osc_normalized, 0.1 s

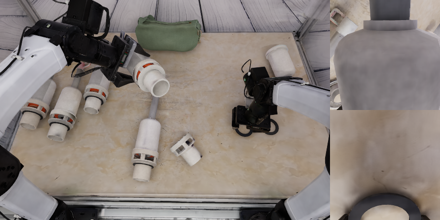R 297 -263 13, -1 0 -100, -17 -98 0, 63. L 390 87 225, 25 -67 -70, 57 -48 67, 72. Camera 5 1 695, 47 2 -88, 1 -100 -1

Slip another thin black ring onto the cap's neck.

[-0.013, -0.003, 0.071, -0.002, 0.017, 0.001, -0.11, 0.000, 0.000, 0.000, 0.000, 0.000, 0.000, -0.27]
